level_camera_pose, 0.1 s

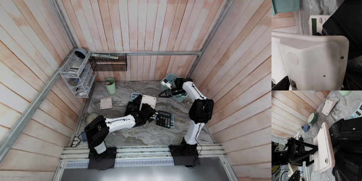R 199 655 481, -93 36 -8, 24 75 62, 49. L 86 747 410, 23 58 78, -19 81 -55, 78. Camera 893, 0 78 63, 100 0 0
R550664370407536492524575562049 L522687353523558578481581445078

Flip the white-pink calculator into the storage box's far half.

R549664369406532490520578559050 L523678355524549584491587451055
